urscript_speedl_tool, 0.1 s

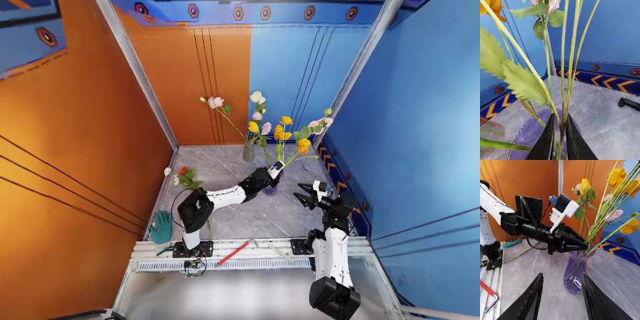R 272 626 336, -83 1 56, 56 -1 83, 55. L 208 638 456, 78 15 61, 59 15 -79, 16. Camera 878, -1 77 64, 100 1 0

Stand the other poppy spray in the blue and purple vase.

speedl(in_tool([0.000, 0.000, 0.000, 0.00, 0.00, 0.00]), a=5) # right
rq_move(103) # right
speedl(in_tool([-0.019, 0.007, 0.003, -0.03, -0.04, 0.01]), a=5) # left
rq_move(255) # left
